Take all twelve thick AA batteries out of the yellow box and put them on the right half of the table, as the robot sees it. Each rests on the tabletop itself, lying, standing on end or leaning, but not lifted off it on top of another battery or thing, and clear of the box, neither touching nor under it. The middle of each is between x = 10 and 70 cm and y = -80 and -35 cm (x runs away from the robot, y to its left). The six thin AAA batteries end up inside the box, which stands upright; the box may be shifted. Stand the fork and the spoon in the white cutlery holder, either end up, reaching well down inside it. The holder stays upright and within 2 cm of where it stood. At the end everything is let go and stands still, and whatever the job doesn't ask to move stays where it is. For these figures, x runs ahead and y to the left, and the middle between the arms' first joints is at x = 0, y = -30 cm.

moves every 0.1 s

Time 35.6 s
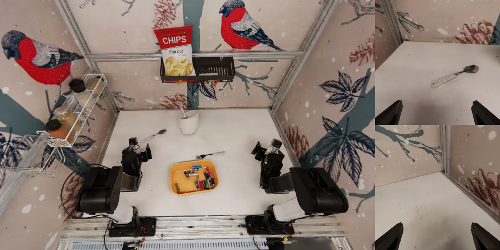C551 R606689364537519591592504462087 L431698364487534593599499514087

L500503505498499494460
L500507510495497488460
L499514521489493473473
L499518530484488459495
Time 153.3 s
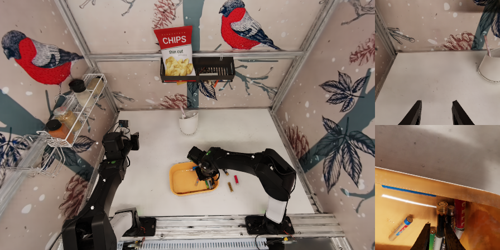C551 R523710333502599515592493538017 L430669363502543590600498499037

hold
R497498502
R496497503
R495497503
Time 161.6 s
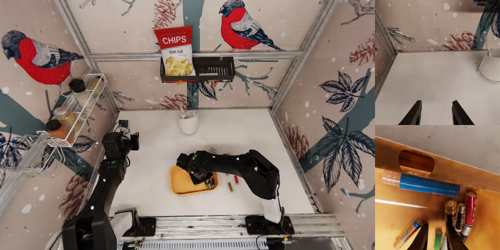C551 R520711331520596520588474539021 L430669363502543590600498499037

R510484508506501496500
R507485507505501497500
R506485507505501497500
R505486506505501498500
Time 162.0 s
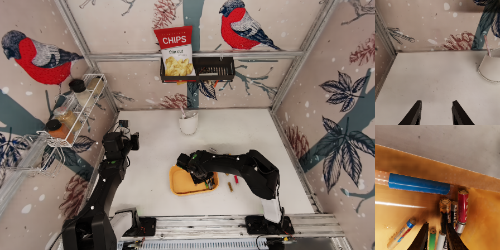C551 R522710331523595521588471538021 L430669363502543590600498499037

R503489505504500500500
R501492503
R499493502
R499495500
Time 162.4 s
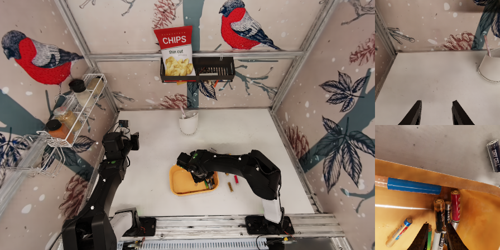C551 R522708333524594525587468537021 L430669363502543590600498499037

hold
hold
hold
R500502499
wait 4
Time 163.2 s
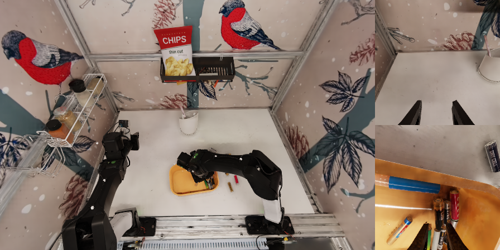C551 R522707333523594525588469537021 L430669363502543590600498499037

hold
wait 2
R500503500504498502500
R502506500508495503500
R502506501509495504500
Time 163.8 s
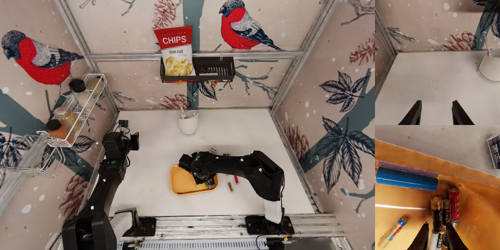C551 R525709331522594527587468538021 L430669363502543590600498499037

R496503506511494505500
R491503510509496505500
R493504510507497503500
R494504508505498501500
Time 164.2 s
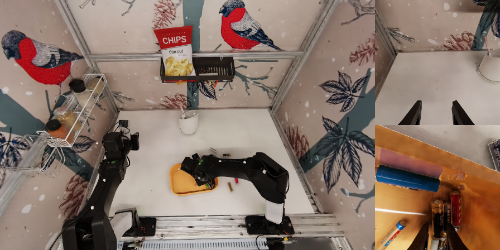C551 R524711332518593533587470539021 L430669363502543590600498499037

R496505507503499500500
R498506507
R500506505
R500506504
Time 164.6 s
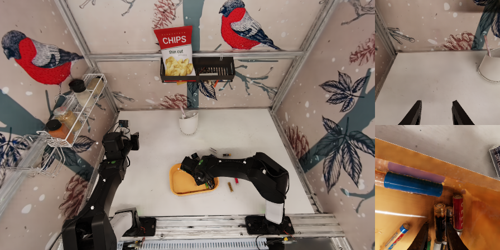C551 R523711333516593534587471539021 L430669363502543590600498499037

R501506503
R501506503
R502506502
R501506502
R502506502
R502506501
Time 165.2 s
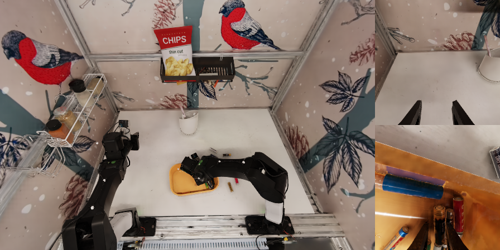C551 R523712334516592535587470539021 L430669363502543590600498499037

R501504501
hold
hold
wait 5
R500501499500500500487
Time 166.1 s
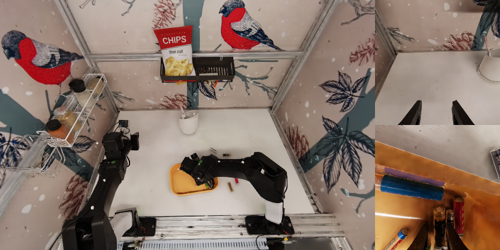C551 R523712334517592536587469539021 L430669363502543590600498499037

R500501499500500500487
R501500499500500500493
R501500499500500500495
R500494497500500500495
R499489495500500500495
R499474495500500500504
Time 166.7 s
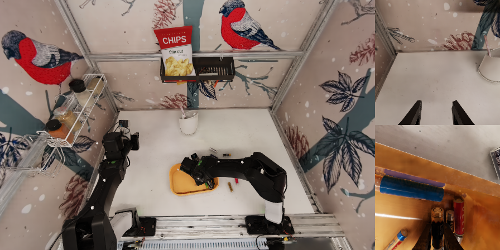C551 R524712334518592536586468539014 L430669363502543590600498499037

R499459494
R497442497
R495429499501501504500
R498433499502501504500
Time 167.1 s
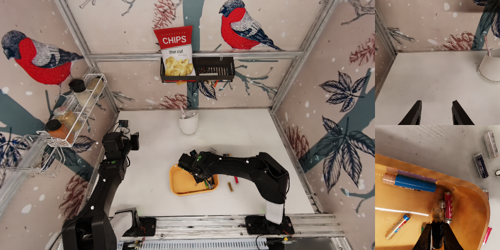C551 R523703334520592535585467540014 L430669363502543590600498499037

R502444498501501503500
R506463495
R505475495
R502479497
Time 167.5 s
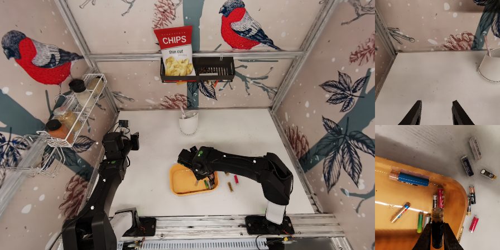C551 R523694334521592534585466540014 L430669363502543590600498499037

R499480499502501504500
R497480500502501505500
R496480500503501506500
R496481500503501506500
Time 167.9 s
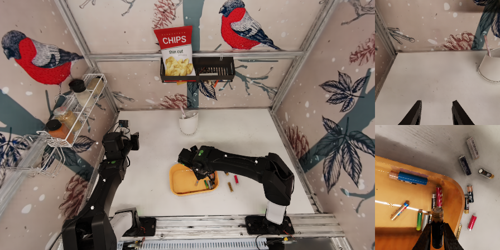C551 R524693333521592534585466540014 L430669363502543590600498499037

R497486500502501504500
R498494499
hold
R500504498
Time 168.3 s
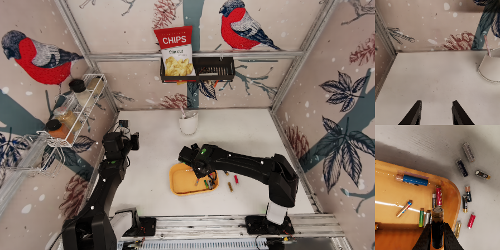C551 R523688334517592536587469538014 L430669363502543590600498499037

R501504499
R501504500
R501503500
R501503500
R501503500
R501503500
R501503500
R501503500
R510503504499499501500
R518503508498499503500
R539501518496499508500
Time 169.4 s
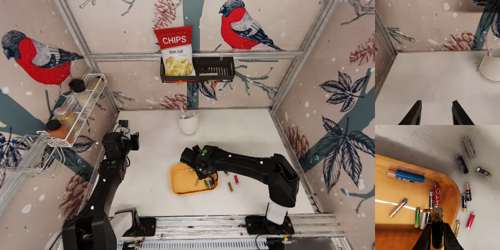C551 R525691333519592534586468539014 L430669363502543590600498499037

R554492531496499515500
R564488539497498520500
R563489541497495522500
R551508536497492521500
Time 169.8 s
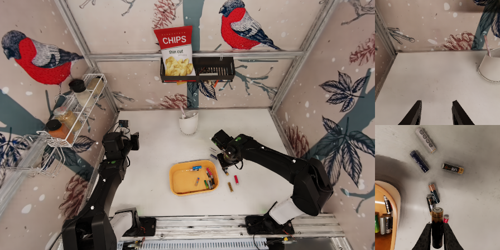C551 R554691345508596526593484532014 L430669363501543590600498499037

R541525532498489519500
R520545522499488515500
R503553517502488512500
R489546515505489509500
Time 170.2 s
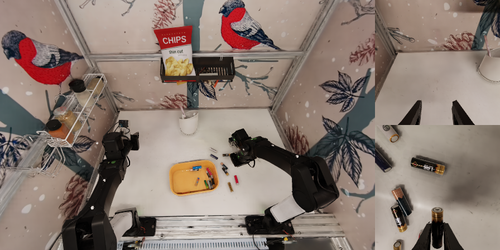C551 R566707348498598519593495536014 L430669363501543590600498499037

R487536516506492508500
R488518519508495507500
R489510519508497506500
R492506513506498505514
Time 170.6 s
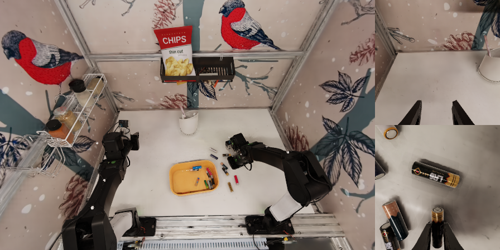C551 R563714351494597523592497540015 L430669363501543590600498499037

R495505507503498504512
R496504504501498503508
R496502504501499503500
R496502504501499503500
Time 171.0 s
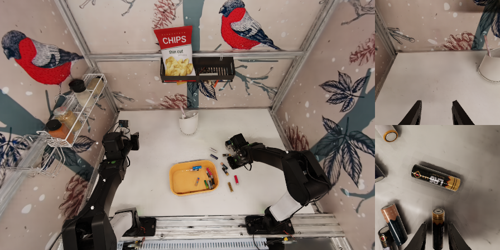C551 R563714351493597523592497540026 L430669363501543590600498499037

R496502504501499503500
R496492504501499503500
R496483504501499503500
R496457504501499503500
R494432505503499503500
R475422498510502505538
